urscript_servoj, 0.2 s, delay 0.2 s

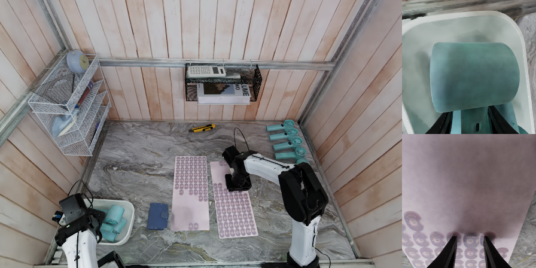R joints 28 115 76 -50 1 24, 323 -138 14, 1 0 -100, 6 -100 1, 37. L joints 34 47 28 -46 -1 -41, 162 417 78, 35 26 -90, 92 -29 27, 42. Camera -93 48 896, 64 -3 -76, -2 -100 3
servoj([0.4891, 2.0088, 1.3234, -0.8707, 0.0171, 0.4188]) # right
rq_move(154) # right
servoj([0.5921, 0.8204, 0.4926, -0.7970, -0.0177, -0.7241]) # left
rq_move(142) # left

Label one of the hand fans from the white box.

servoj([0.4890, 2.0115, 1.3280, -0.8726, 0.0116, 0.4195]) # right
rq_move(212) # right
servoj([0.5915, 0.8197, 0.4981, -0.8014, -0.0176, -0.7245]) # left
rq_move(255) # left
